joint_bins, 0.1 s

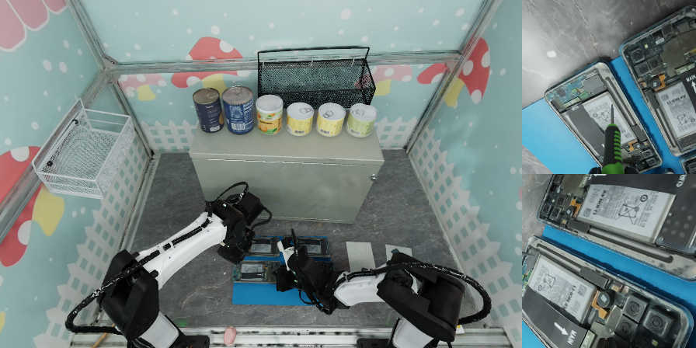R joints 56 98 30 28 -3 43, 215 24 25, 39 66 -64, 38 -75 -54, 0. L joints -39 92 72 -65 -1 -97, 239 123 113, 6 -4 -100, 86 -50 7, 12. Camera -91 35 908, 62 3 -78, 2 -100 -3

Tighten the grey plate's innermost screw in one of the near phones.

128 128 128 128 128 128 0 128 128 129 127 129 128 0
